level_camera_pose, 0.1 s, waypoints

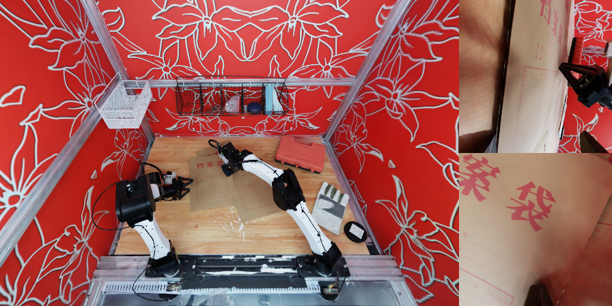R -13 856 597, -26 89 36, 81 -1 59, 0. L -213 841 491, 77 39 50, 33 -92 21, 70. Camera 881, -1 76 65, 100 1 0
R497714399474589536581499559000 L447710373577539550533408521070

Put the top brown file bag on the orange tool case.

R496716399474590536581500558000 L451713374576542550533409525070
